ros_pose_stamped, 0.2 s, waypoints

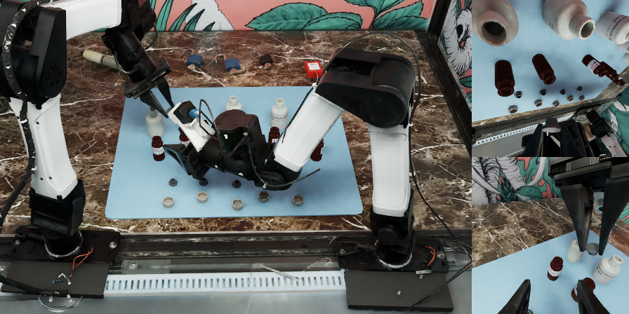R 189 110 110, 55 80 -24, 84 -53 15, 47. L 258 132 133, -18 -49 -86, 40 -83 39, 17. Camera -576 -33 862, 69 2 -72, 3 -100 0
right_pose: {position: {x: 0.1890, y: 0.1097, z: 0.1103}, orientation: {x: -0.667, y: -0.420, z: -0.566, w: 0.244}}
right_gripper: {position: 0.0475}
left_pose: {position: {x: 0.2580, y: 0.1320, z: 0.1333}, orientation: {x: 0.947, y: 0.179, z: -0.137, w: 0.231}}
left_gripper: {position: 0.0172}

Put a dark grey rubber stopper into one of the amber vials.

right_pose: {position: {x: 0.2065, y: 0.1340, z: 0.0881}, orientation: {x: -0.755, y: -0.251, z: -0.576, w: 0.185}}
right_gripper: {position: 0.0478}
left_pose: {position: {x: 0.2504, y: 0.1629, z: 0.1081}, orientation: {x: 0.910, y: 0.360, z: -0.186, w: 0.086}}
left_gripper: {position: 0.0000}
